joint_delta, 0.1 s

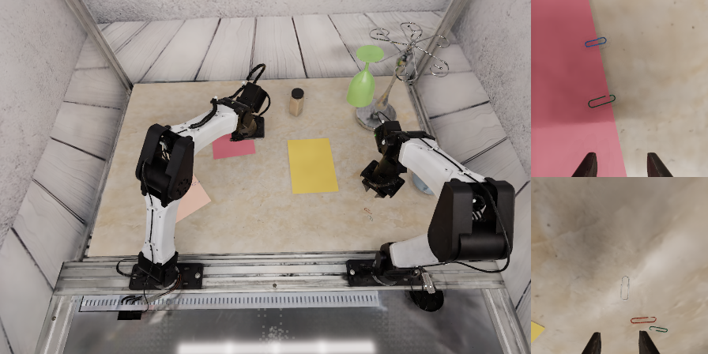R joints 1 84 52 -59 0 46, 227 -303 59, -2 -1 -100, -71 -70 2, 29. L joints -31 124 97 -38 -6 -27, 454 62 58, 42 -9 -90, -6 -100 8, 34. Camera -122 9 825, 47 1 -88, -1 -100 -2

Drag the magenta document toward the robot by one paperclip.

R500500500500500500501 L537528523543458523499
